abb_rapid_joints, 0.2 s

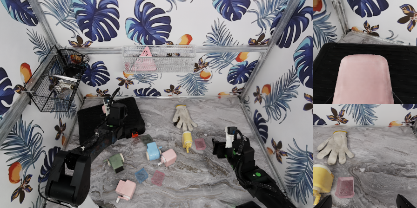R joints 16 45 27 -9 14 7, 298 -263 178, 89 0 -45, 0 -100 0, 80. L joints -15 95 62 0 -37 -18, 469 293 184, 79 42 -45, 44 -89 -7, 54. Camera -96 56 872, 67 -1 -74, -2 -100 0
T_ROB_R: MoveAbsJ [16.1,45.2,27.4,-9.0,14.2,6.9], vmax, fine, tool0;
T_ROB_R: g_MoveTo 79.6;
T_ROB_L: MoveAbsJ [-14.7,95.4,62.5,-0.2,-36.6,-17.7], vmax, fine, tool0;
T_ROB_L: g_MoveTo 54.2;

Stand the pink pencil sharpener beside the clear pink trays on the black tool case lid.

T_ROB_R: g_MoveTo 80.0;
T_ROB_L: MoveAbsJ [-9.8,99.8,69.1,0.7,-30.4,-16.0], vmax, fine, tool0;
T_ROB_L: g_MoveTo 13.3;
